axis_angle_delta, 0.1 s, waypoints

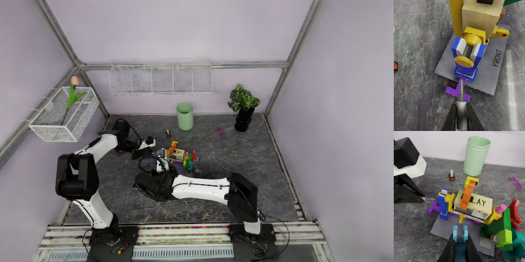R 254 71 188, 88 1 -47, 5 -100 8, 14. L 365 183 106, 13 -68 -72, -99 -12 -6, 10. Camera -117 -55 878, 63 -1 -77, -2 -100 0

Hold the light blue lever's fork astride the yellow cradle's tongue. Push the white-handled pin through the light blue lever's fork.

right position: 0.1 0.8 -3.8; rotation: 0.15 -0.67 -0.72 14.8; gripper: 0.0
left position: -2.6 -0.9 0.6; rotation: -0.25 0.11 -0.96 12.6; gripper: 0.0
